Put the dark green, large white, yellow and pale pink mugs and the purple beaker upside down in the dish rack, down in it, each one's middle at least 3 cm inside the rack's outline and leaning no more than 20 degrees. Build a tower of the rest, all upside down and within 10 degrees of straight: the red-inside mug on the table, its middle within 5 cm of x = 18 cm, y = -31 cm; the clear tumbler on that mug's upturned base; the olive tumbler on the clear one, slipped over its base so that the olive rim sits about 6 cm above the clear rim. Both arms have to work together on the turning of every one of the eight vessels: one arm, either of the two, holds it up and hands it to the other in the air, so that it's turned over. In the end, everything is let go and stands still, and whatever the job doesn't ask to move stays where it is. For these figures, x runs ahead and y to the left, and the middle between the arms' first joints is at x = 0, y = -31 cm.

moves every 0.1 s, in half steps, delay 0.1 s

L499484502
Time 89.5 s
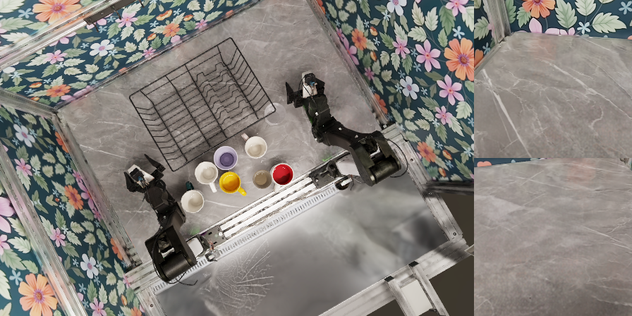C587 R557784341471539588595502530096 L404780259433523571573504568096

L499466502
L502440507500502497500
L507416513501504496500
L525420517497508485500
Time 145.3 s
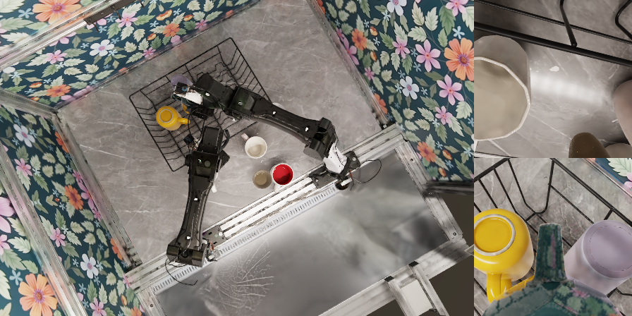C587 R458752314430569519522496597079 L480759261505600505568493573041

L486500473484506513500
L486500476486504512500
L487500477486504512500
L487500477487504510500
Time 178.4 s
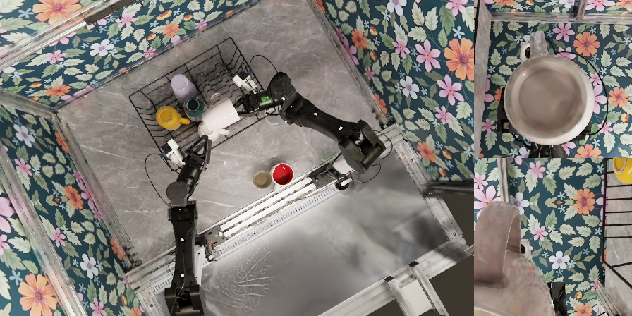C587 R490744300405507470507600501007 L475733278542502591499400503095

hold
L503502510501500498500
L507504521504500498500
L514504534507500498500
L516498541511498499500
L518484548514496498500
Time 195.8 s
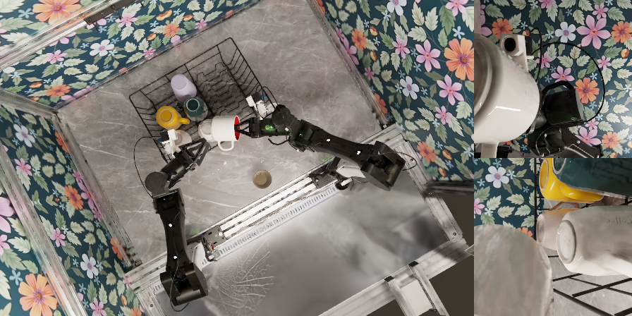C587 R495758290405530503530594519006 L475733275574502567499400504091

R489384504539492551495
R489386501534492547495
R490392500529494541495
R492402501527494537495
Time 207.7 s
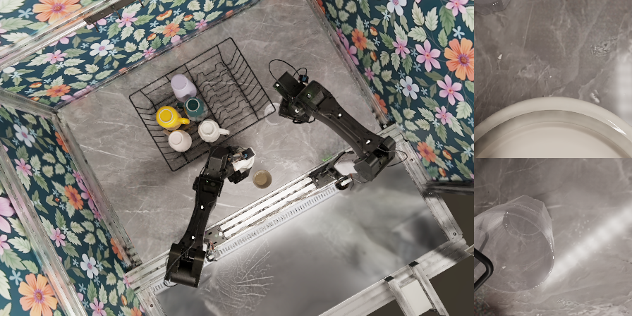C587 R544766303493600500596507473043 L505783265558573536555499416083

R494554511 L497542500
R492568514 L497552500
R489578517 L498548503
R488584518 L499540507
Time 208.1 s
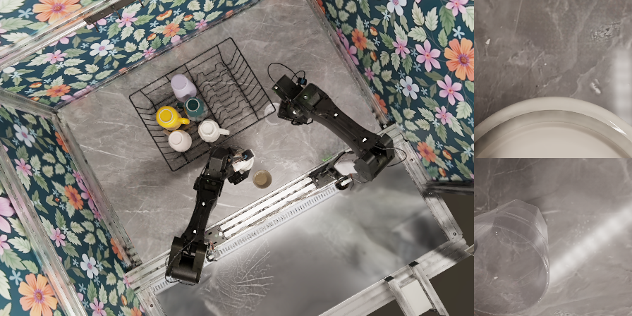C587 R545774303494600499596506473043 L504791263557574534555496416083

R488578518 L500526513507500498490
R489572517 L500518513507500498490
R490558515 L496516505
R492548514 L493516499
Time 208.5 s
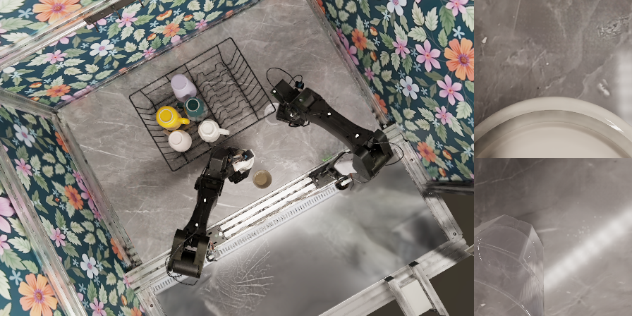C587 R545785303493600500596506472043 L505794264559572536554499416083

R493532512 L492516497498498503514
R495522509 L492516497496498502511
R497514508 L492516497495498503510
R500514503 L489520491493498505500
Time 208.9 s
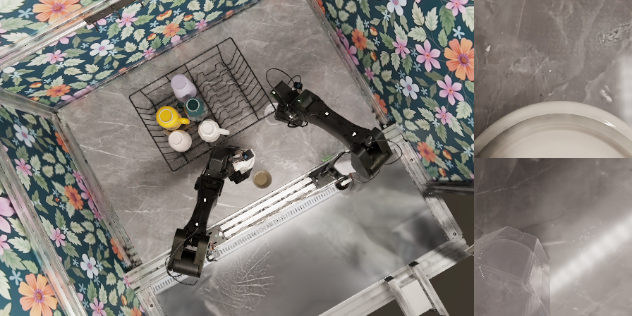C587 R544788304492600502596509472043 L506793265560570538553500415093

R502514501497500495500 L490520490492498507500
R504514501497500495500 L490518490493498505500
R504512501497500495460 L492516491493498505500
R502506501500500497460 L492514491495498503500
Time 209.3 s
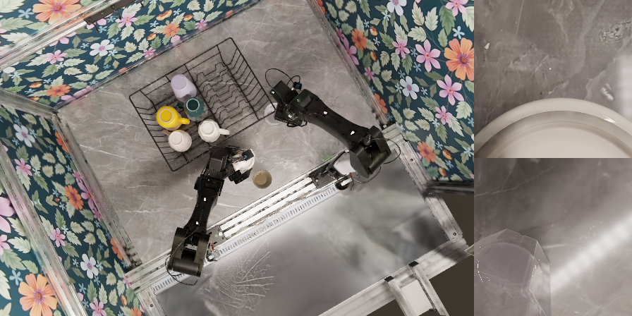C587 R544789305493600501596507472032 L505794265560571537553499415093

R502500501501500498480 L494508495496498505500
L494504498
hold
hold
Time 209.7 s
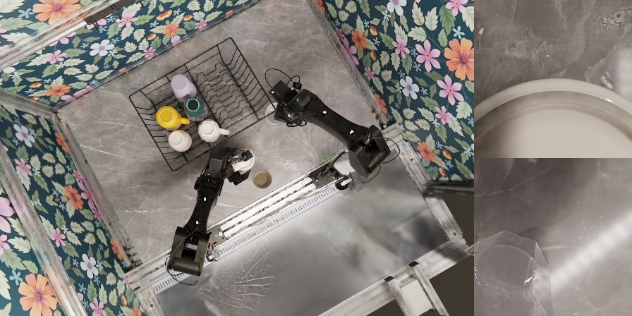C587 R544790305493600500596507472006 L504796264558573536554498416093

L497484500
L494472498
L488448496
L484424498
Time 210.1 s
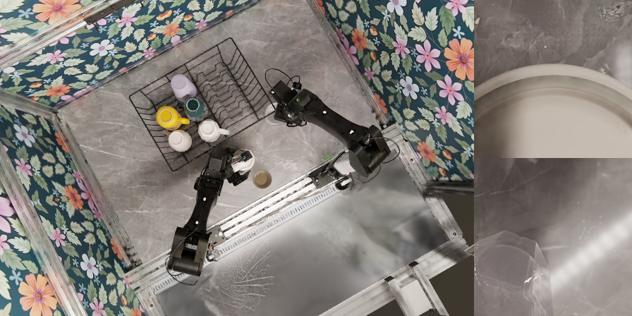C587 R544790305493600500596507472006 L503796262557575534554497416093

R502494501 L483406499508496493500
R503486502 L485402496506494489500
R510480500 L490414490498488483500
R517472495 L496424489495482478500
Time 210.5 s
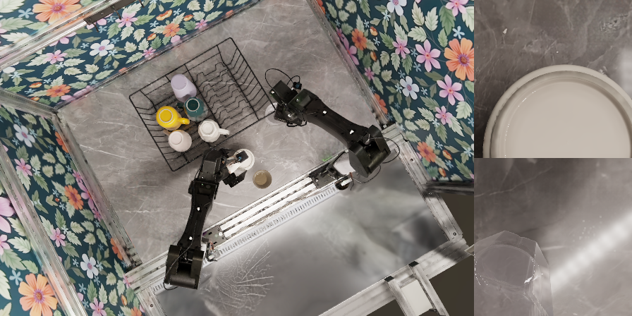C587 R544789305494600500596506472006 L499786262556573538557499418093

R526470490 L501432493492474468500
R537468486 L504436495490468461500
R544470484 L504442495489466456500
R550478479 L504446495489464453500
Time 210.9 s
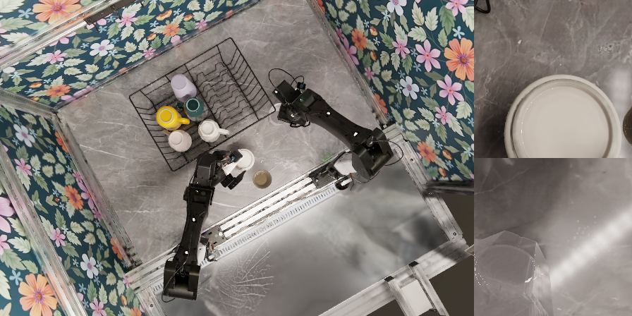C587 R548787304495600500596505471006 L497778261559568543567489426093

R543482478 L505442497490464451500
R536484480 L506436499491466450500
R524476486499496504496 L507434501493468448500
R517470488501496506496 L506434499494468447500
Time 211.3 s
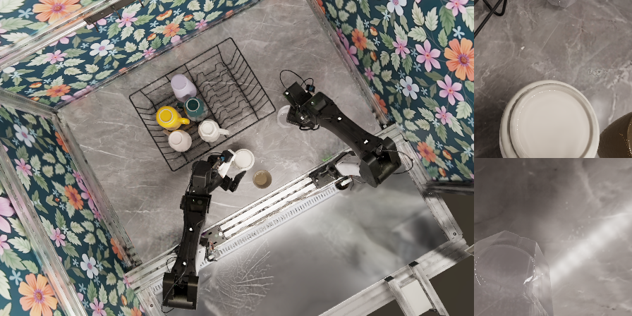C587 R556786301496600500596504471006 L497773259562560550576471441093

R506454487502498507496 L505436497492470445500
R494436485504498511496 L504432495492472445500
R482416475509502517496 L504432495494476447500
R471404469514504524496 L505436494494478449500
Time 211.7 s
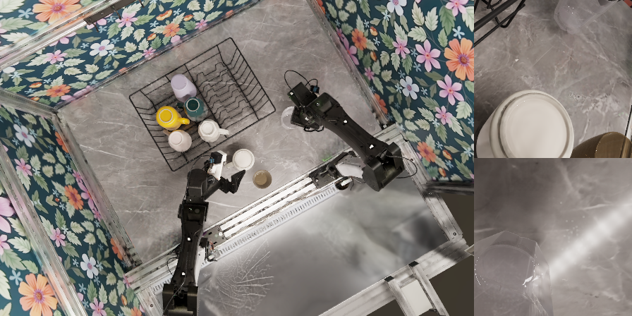C587 R558781299496600500596504471006 L496768258565550557575450457093

R470416464513504523496 L505444494495484458500
R470422451512508527496 L504446495497488459500
R468426444509510533496 L502446497497488459500
R467424438510512536496 L502448494496490461500
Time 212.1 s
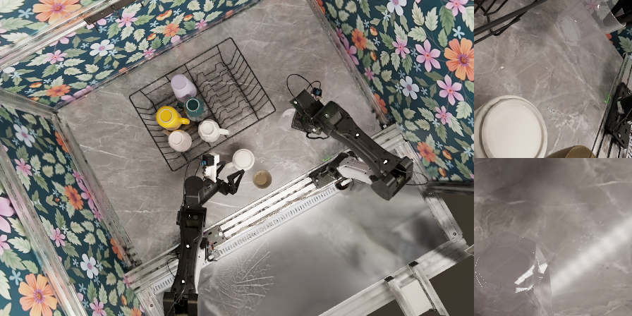C587 R555770294487599508595515472006 L495764256568541561568434468093

R471422434508512542496 L501442498497490459500
R474426430505514545496 L496436505497490459500
R478432434501512544496 L495438509498492460500
R470436438496512550496 L488426521496492456500
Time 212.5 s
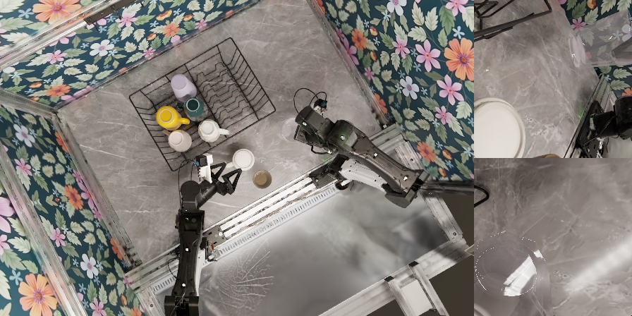C587 R552760284472595515590532471006 L494759256569533564558421478093

R461440443490512554496 L482416532495494452500
R433448459486510556496 L474410543491494450500
R407454479487506558496 L471400549494496449500
R407460495489504550496 L479404539501500460500
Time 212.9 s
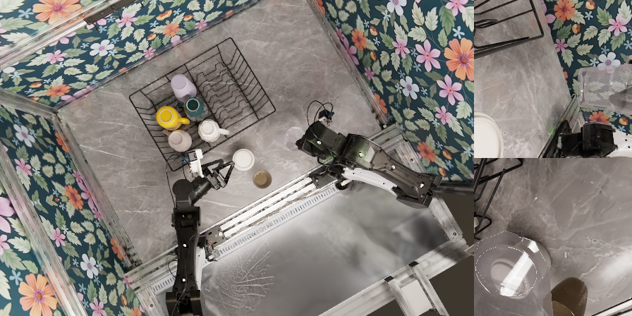C587 R549754276454587515581548466006 L489754262570524567541409490093

R398462506490500551496 L481410533503504464500
R390458512493498551496 L479416529501506467500
R381458518493496553496 L472418532499504466500
R401454515495496547496 L481428521503504474500
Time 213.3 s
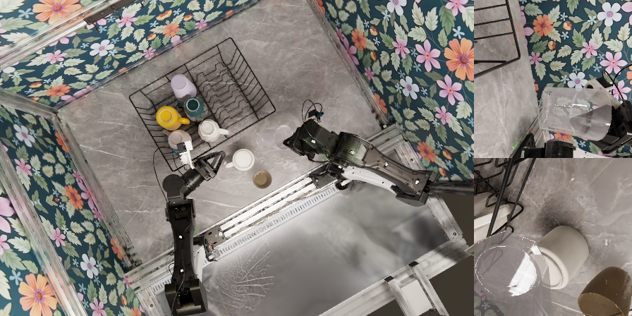C587 R537754277443581511572557461006 L484746268571515569524403497093

R399448517497494552496 L481432518502506476500
R395444519499492556496 L478434518500506474500
R390446522498492557496 L468432523500506474500
R385442526497490562496 L471436520500506477500
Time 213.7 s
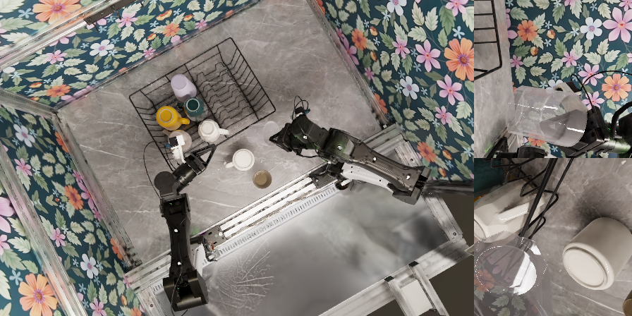C587 R526754280432573509564565459006 L479741272572510569511401503093

R382432526498486567496 L476440514501508480500
R396426522500486564496 L485446509504508485500
R401420518503484567496 L493454502507506491500
R409416515505482568496 L501462498508506496500
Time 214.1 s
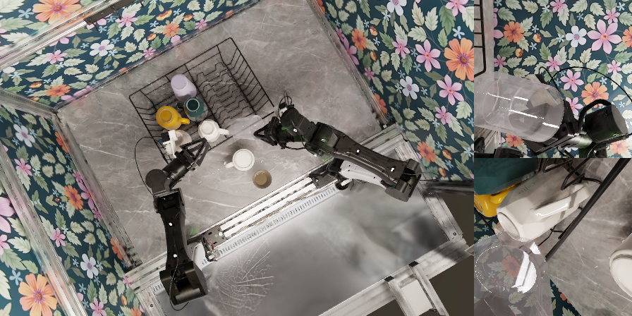C587 R512755284420560505552573456006 L474737275573505568500400507093

R420418510506482563496 L504466498508506499500
R430420508507480562496 L503468500510504500500
R439416505510478562496 L502468501510504500500
R446418503511478560496 L502470501510502500500
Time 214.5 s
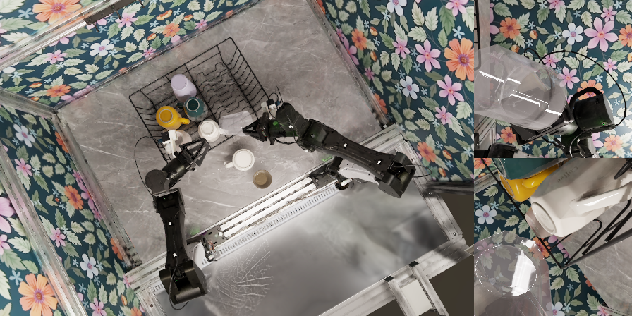C587 R503754287411545500540581456006 L474736275574504567498400508093

R457420499512480553496 L502474501509502502500
R464420494513478554496 L500484500506500502500
R471420492516476557496 L500492500
R473426492516474557496
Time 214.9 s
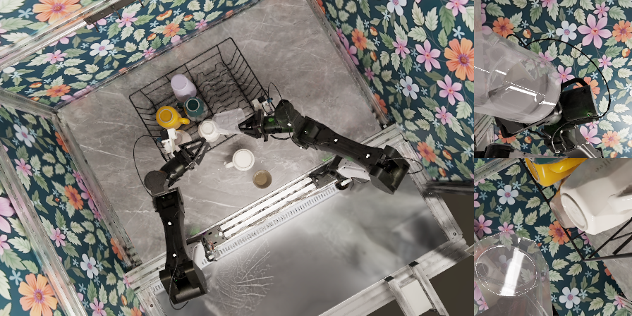C587 R497752289405530495529586458006 L474733275574502567499400504093

R483428486519470559496
R489424481521468563496
R499424476524468560496
R505422471525470556496
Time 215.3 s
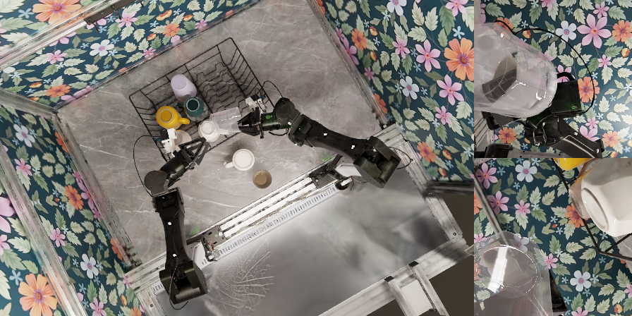C587 R494753290402515488519590461006 L474733275574502567499400504093

R507420472524476547496
R510424475521482537496
R509434479519486531496
R508446483517490524496
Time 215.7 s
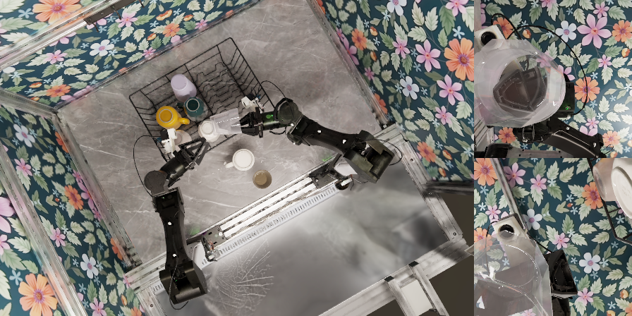C587 R494749288402503481509593465006 L474733275574502567499400504093

R508454486515492520496
R507460488512492517496
R507462488510494516496
R506468492510496513496
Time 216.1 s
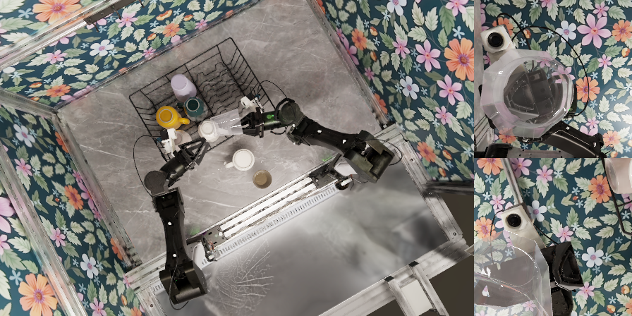C587 R494747287402499478506594468006 L474733275574502567499400503093

R505474494507498511496
R504482498505498507496
R503488500
R502492501
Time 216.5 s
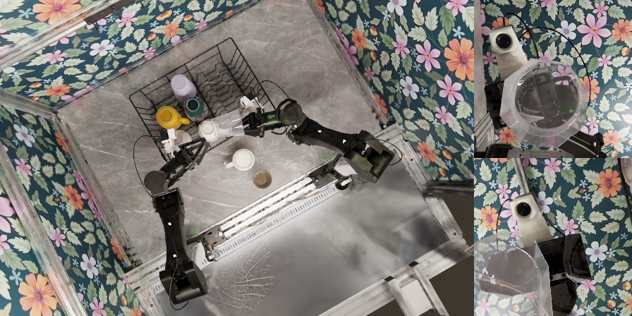C587 R495744286403495476503596471006 L474733275574502567499400503093

R500494500
R500496500
hold
hold
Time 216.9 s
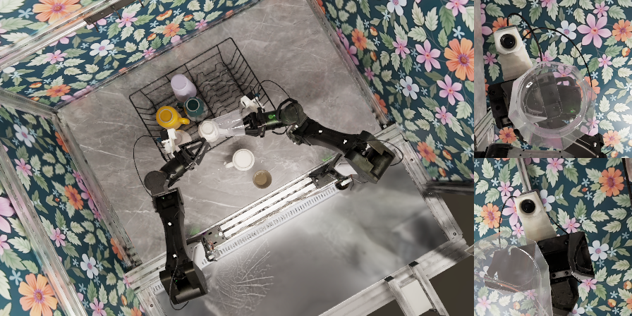C587 R495743286403495476502596472006 L474733275574502567499400504093

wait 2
L509500507
L519500515
L528500525
L537502534
L541508545
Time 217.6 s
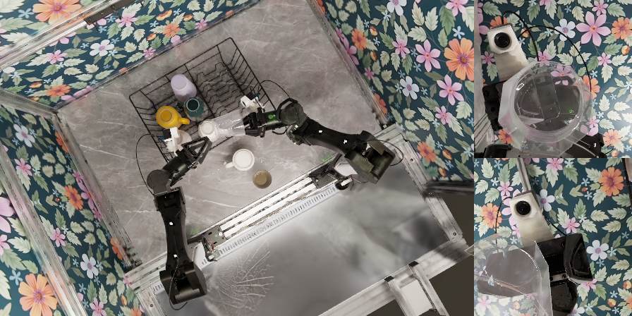C587 R495743286403495476502596471006 L477731276575501566500400502093

L540514552
L539516554496496499500
L537514553496496499500
L533514549497494500500
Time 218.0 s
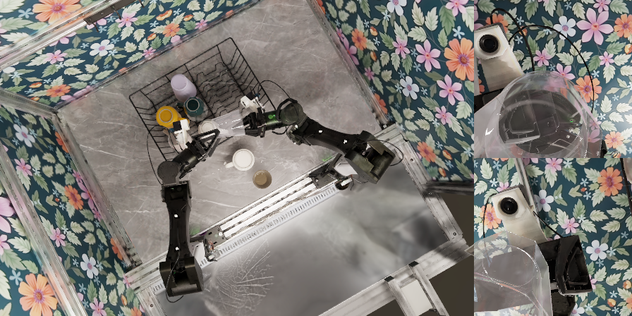C587 R495743286403495476502596471006 L485731282576501565500400502093

L531514545497494500500
L524514540497494500500
L519514533
L510516526
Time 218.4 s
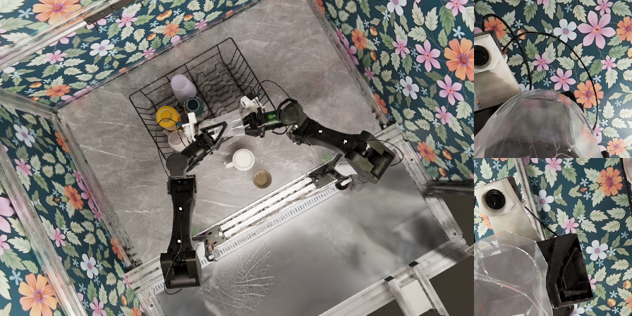C587 R495743286403495476503596471006 L490731287575501566500400502093

L506516518
L502516514
L504514511
L504514511496500499460
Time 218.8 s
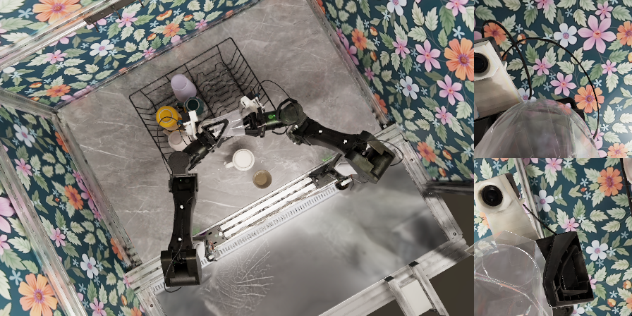C587 R495743286403495476502596471006 L491731289574501567500400502093

L504514511496500499460
R500504500 L504506508500502500460
R500508500 L503502502500500500460
R498508499 L503502502500500500460
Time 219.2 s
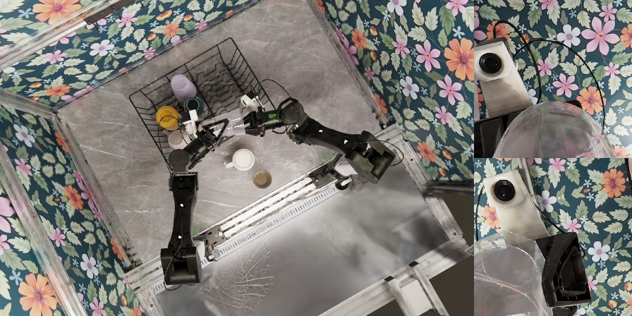C587 R495742287403494477501596472006 L491733290574503567500400504070

R498506499 L502502501500500500460
R498506499
R498506499
R500506497498500499534
R500506497498500499534
R500506497500500500524
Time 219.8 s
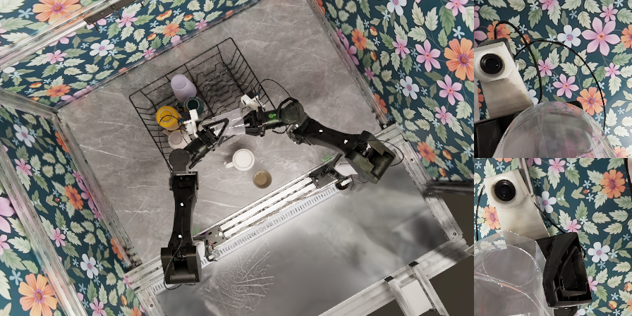C587 R495742287403494477501596472026 L491734290574503567500400505070

R498506499 L495494496
R500506500 L495492496
R500504500 L495492496
R500506500 L498492496
R500506500 L498492496
R500506500 L498492496
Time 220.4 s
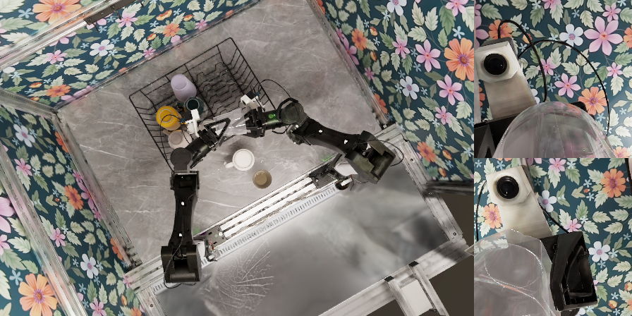C587 R495742287403494477501596472038 L492734291574503567500400505070

R518508507 L489492494
R535508510 L479494494
R562504519 L481492492
R582492522 L489494491
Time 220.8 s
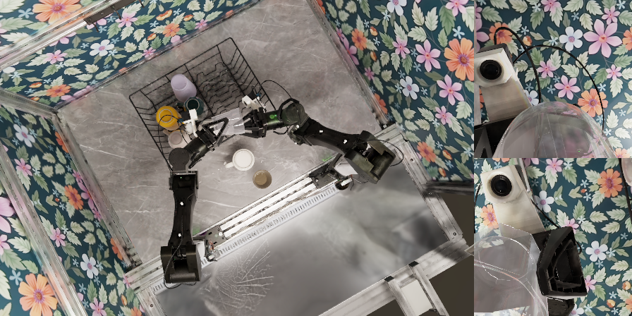C587 R497745287403495477502596471038 L490734291574503568500400505070

R571480513 L500494490
R565480498510494503500 L505496491
R562486490513492500500 L503496492
R552494477524494496500 L495498493502500507490
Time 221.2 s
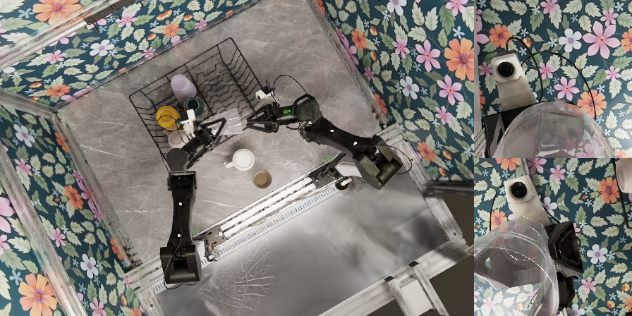C587 R508743291402495480501596472038 L489734291574503568500400505070

R535500472533496493500 L488500496503498512490
R516512457543496488500 L492506501504494524490
R504524450547496483500 L499510507502492532490
R504532444549494480500 L513514510502490542490
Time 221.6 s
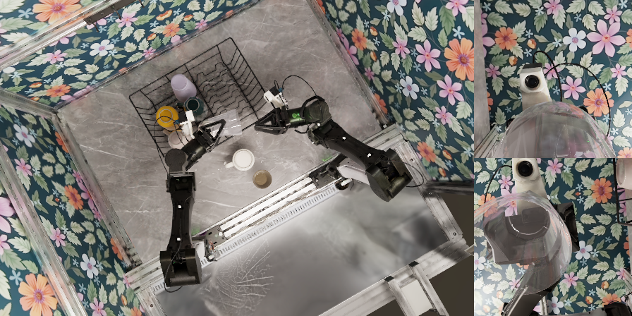C587 R513741287402499478501599490038 L488734290573507568506400503070

R504534450553494478500 L519516508503490551490
R513532454555494480500 L525524497501494557490
R517530452556492481500 L521534493497494559490
R527532450555488480500 L514538486495496560490
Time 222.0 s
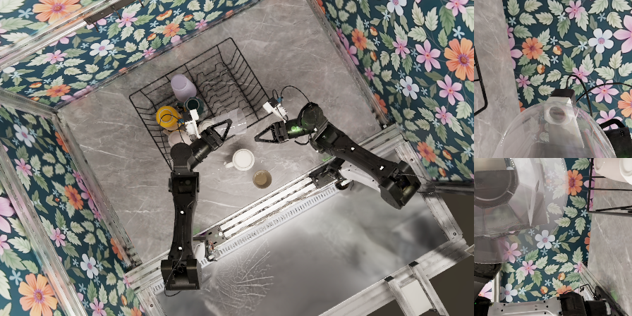C587 R514745277404513475509598515038 L491734290568520571529404500070

R533532449555486480500 L510542477494500562490
R540530450555484480500 L507540469494504562490
R544530448555480480500 L505536465494506562490
R551532449552476480500 L502532458494510559490
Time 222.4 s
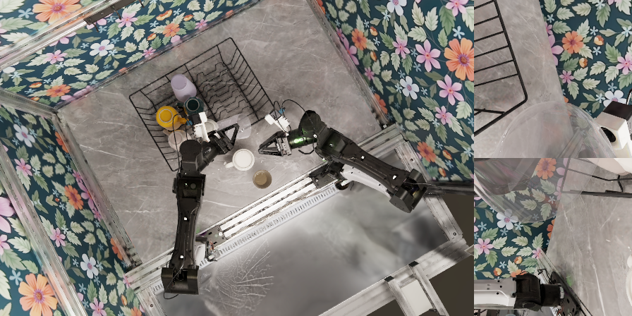C587 R518750269408527473515590541038 L494738287560539570554416500070

R557534448552474480500 L501530454494514559490
R564534449549472480500 L497528449492516558490
R568532447549470480500 L497528446492518558490
R571530449548468482500 L493526441492520558490
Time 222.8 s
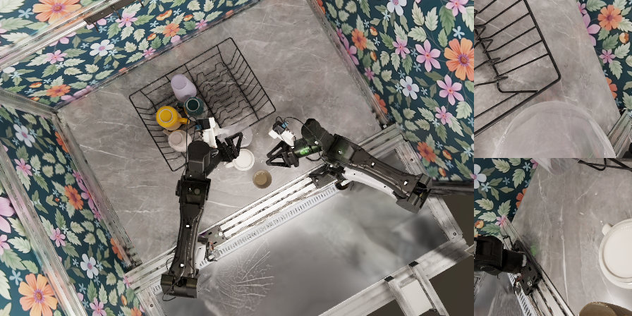C587 R525754261414542471515575564038 L495741281553555565575434496070

R574530452545466482500 L491524437491522557490
R569530458543464481500 L486522435491524557490
R564526461542462482500 L484520433489526555490
R548520469541460484500 L484522431489528555490
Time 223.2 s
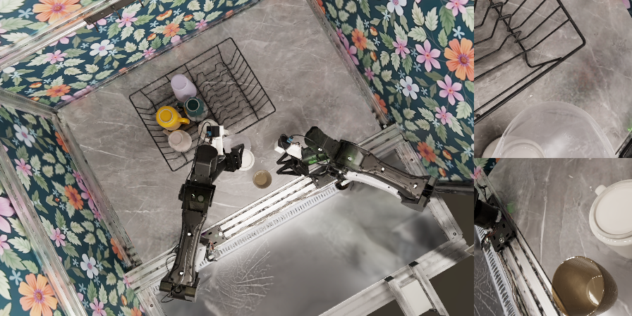C587 R534759255423555468507558581038 L495743273544568558588455487070

R536516475541460484500 L485526429488528554490
R521514481540458486500 L494546434487530551490
R510512485538458484500 L499564440487530551490
R506510489536460487500 L506584451488528547490
